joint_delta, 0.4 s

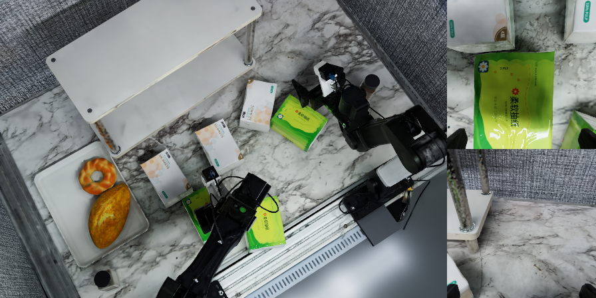R joints -1 88 13 63 -5 -3, 368 -302 127, 98 5 -20, 6 -100 4, 90. L joints -62 81 58 -60 -24 -56, 182 112 124, 41 11 -90, -4 -99 -13, 90. Camera -46 227 1465, 25 -15 -96, -52 -85 0

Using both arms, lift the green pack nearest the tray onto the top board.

L491524512478531490500
